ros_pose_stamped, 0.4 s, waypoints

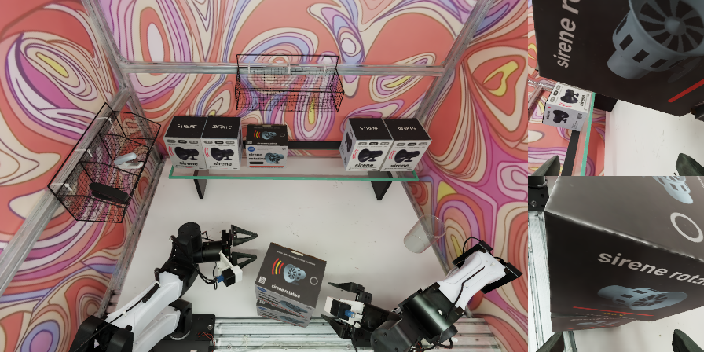R 38 -112 183, 46 73 -51, 88 -30 37, 73. L 177 95 183, 18 -98 -9, -38 1 -92, 77. Camera -155 54 881, 66 2 -75, 3 -100 0
right_pose: {position: {x: 0.0378, y: -0.1121, z: 0.1834}, orientation: {x: -0.648, y: -0.577, z: -0.478, w: 0.137}}
right_gripper: {position: 0.0732}
left_pose: {position: {x: 0.1772, y: 0.0947, z: 0.1825}, orientation: {x: 0.206, y: -0.708, z: 0.672, w: 0.069}}
left_gripper: {position: 0.0774}

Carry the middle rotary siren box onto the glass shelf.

right_pose: {position: {x: 0.0376, y: -0.1119, z: 0.1833}, orientation: {x: -0.650, y: -0.575, z: -0.478, w: 0.132}}
right_gripper: {position: 0.0733}
left_pose: {position: {x: 0.1152, y: 0.0929, z: 0.1805}, orientation: {x: 0.015, y: -0.718, z: 0.691, w: 0.076}}
left_gripper: {position: 0.0781}
